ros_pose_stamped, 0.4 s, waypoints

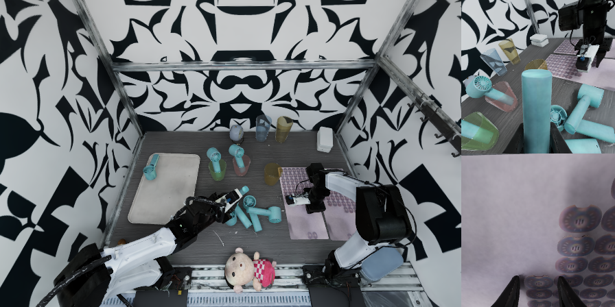R 265 -286 14, -2 0 -100, 100 1 -2, 36. L 234 42 183, 64 -72 -27, -76 -57 -31, 22. Camera -119 66 887, 62 -1 -78, -1 -100 0
right_pose: {position: {x: 0.2650, y: -0.2862, z: 0.0142}, orientation: {x: -0.704, y: -0.710, z: 0.006, w: 0.005}}
right_gripper: {position: 0.0365}
left_pose: {position: {x: 0.2339, y: 0.0418, z: 0.1828}, orientation: {x: 0.665, y: -0.439, z: 0.584, w: 0.153}}
left_gripper: {position: 0.0223}

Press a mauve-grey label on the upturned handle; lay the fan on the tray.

right_pose: {position: {x: 0.2614, y: -0.2869, z: 0.0062}, orientation: {x: -0.706, y: -0.708, z: 0.013, w: 0.012}}
right_gripper: {position: 0.0273}
left_gripper: {position: 0.0109}
